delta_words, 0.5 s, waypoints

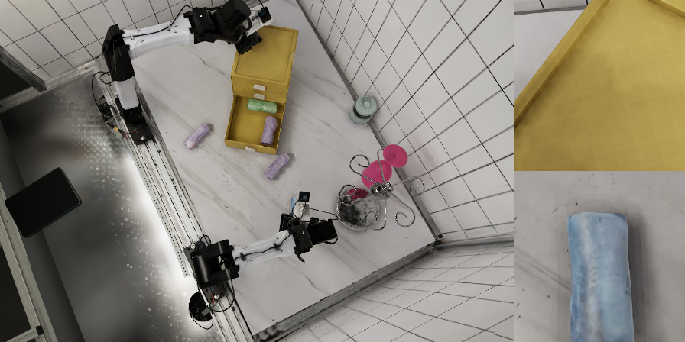R 133 1297 143, 5 91 41, 99 1 -13, 69. L 4 1155 707, 64 73 26, 38 0 -93, 0. Camera 1391, 0 97 23, 100 0 0

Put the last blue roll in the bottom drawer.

R right 2 down 74 away 28 ccw 1 open 1 L left 3 down 9 near 2 tipleft 2
